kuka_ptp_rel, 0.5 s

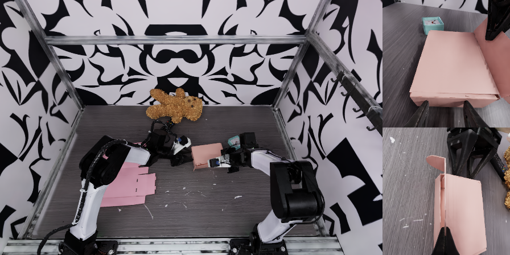R joints 3 94 47 -16 -39 -96, 335 -181 73, 31 64 -70, 86 13 50, 1. L joints -30 131 71 25 46 24, 392 -61 32, 12 -90 -42, -98 -16 7, 45. Camera -120 -52 878, 63 -2 -78, -1 -100 1

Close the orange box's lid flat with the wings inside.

R: PTP_REL {A1 0.09, A2 0.03, A3 -0.05, A4 0.13, A5 0.08, A6 0.10}
R: GRIP(0.0)
L: PTP_REL {A1 -0.28, A2 1.67, A3 0.56, A4 1.43, A5 -0.15, A6 -0.38}
L: GRIP(44.6)
